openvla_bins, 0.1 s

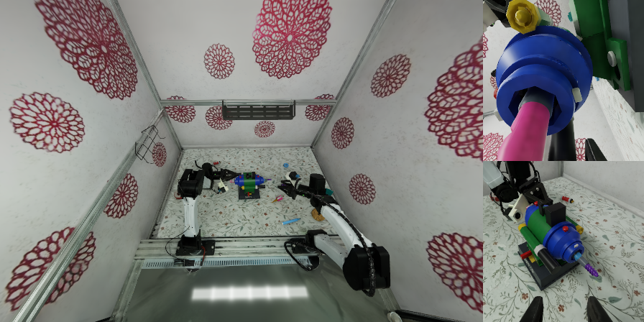R 225 133 789, -78 -16 61, 55 -63 54, 35. L -46 93 936, 100 -3 2, -1 39 92, 35. Camera 878, 0 -65 -76

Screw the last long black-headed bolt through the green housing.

128 128 128 128 128 128 97 126 128 128 98 129 127 95
